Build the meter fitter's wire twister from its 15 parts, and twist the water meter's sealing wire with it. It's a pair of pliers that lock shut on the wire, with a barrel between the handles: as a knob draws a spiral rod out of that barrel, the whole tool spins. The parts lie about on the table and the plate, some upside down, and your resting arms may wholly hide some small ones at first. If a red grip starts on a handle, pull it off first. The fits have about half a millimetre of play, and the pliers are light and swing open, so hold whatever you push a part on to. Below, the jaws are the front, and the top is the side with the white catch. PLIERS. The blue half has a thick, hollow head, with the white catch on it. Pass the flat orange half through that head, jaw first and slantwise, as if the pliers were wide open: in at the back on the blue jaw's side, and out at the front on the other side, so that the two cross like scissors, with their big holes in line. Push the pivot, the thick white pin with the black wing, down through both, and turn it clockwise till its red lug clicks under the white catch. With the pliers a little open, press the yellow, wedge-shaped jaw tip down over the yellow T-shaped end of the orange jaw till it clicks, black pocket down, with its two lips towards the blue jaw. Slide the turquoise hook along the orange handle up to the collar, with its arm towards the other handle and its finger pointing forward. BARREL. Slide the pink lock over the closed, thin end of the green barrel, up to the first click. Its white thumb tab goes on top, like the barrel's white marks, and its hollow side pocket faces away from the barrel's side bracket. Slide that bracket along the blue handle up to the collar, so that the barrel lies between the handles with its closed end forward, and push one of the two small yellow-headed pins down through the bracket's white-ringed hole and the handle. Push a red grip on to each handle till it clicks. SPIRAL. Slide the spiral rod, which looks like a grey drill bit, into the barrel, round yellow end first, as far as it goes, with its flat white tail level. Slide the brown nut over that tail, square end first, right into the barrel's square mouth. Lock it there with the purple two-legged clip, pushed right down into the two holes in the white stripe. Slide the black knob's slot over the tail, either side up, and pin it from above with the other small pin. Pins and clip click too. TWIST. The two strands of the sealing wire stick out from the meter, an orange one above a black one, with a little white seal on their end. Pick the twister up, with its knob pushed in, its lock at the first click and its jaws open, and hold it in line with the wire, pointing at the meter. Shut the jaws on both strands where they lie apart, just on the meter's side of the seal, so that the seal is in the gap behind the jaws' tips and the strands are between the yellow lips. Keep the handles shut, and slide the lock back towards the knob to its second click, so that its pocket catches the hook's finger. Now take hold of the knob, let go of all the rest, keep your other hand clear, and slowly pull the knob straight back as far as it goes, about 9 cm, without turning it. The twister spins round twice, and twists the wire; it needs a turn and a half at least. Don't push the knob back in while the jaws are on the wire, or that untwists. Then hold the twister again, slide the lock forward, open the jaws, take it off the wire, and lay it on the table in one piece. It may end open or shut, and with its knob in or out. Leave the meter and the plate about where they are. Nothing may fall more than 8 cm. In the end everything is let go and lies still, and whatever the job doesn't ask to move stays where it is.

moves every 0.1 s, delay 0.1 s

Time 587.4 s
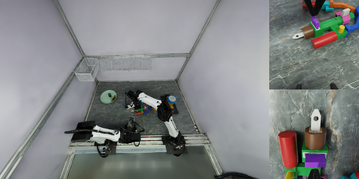C552 R504707349500600502479498598000 L494702311522553582597499475031

R503513498
R502511498499500500500
R501509499
R502511498498500500500
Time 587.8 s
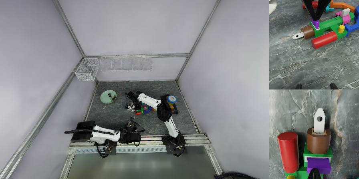C552 R505710349501600502479498598000 L494702311522553582597499475031

R504516496497500498500
R506520494496500497500
R507523493495500496500
R508525492494500495500
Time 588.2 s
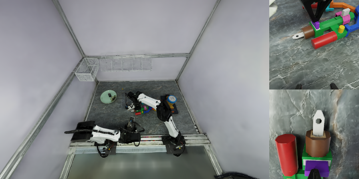C552 R505711349501600502479499598000 L494702311522553582597499475031

R510528491493500494500
R510527491494500494500
R509527492494500495500
R506517495496500497500
R503507497498500499500
R501500499499500500500
R500493500500500501500
R500489500
R500486500
R499487500
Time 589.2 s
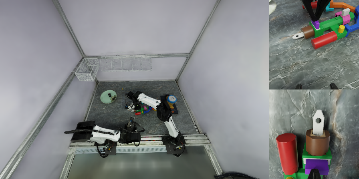C552 R504709349500600502479498598000 L494702311522553582597499475031

R499490499
R500494498
R501498498
R502500499
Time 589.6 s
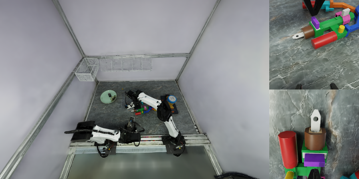C552 R504707349500600502479498598000 L494702311522553582597499475031

hold
hold
R499495500500501502500 L494502505495501502500
R496491501500501504500 L488504510490502504500
R494489504501504509500 L479505519486501502509
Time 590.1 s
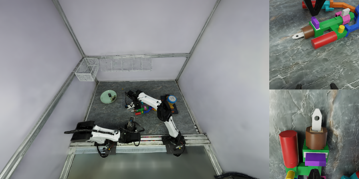C552 R504707349500600502479498598000 L493702313521555581597498476031

R493487506502506514500 L473507523484502501509
R493486508502508516500 L475509521484503501506
R495483509503509518514 L481507521487504498509
R494480510504509521513 L485507522490505496509
